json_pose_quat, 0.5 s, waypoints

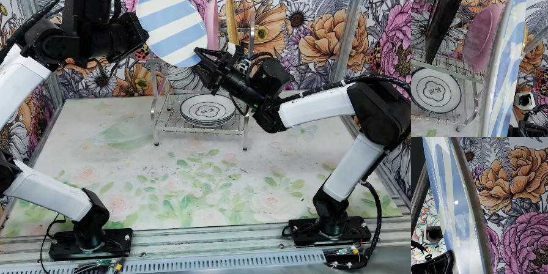R 242 20 402, 39 81 44, 34 32 -88, 35. L 203 139 474, 84 -47 -27, -25 -79 56, 5. Camera -556 42 763, 79 -4 -61, -6 -100 -1
{"right": {"position": [0.242, 0.020, 0.402], "rotation": [0.810, -0.522, 0.074, -0.257], "gripper": 0.035}, "left": {"position": [0.203, 0.139, 0.474], "rotation": [0.324, 0.797, 0.048, 0.508], "gripper": 0.005}}

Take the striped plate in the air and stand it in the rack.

{"right": {"position": [0.229, -0.005, 0.383], "rotation": [0.809, -0.526, 0.073, -0.253], "gripper": 0.036}, "left": {"position": [0.202, 0.138, 0.478], "rotation": [0.328, 0.794, 0.050, 0.509], "gripper": 0.000}}
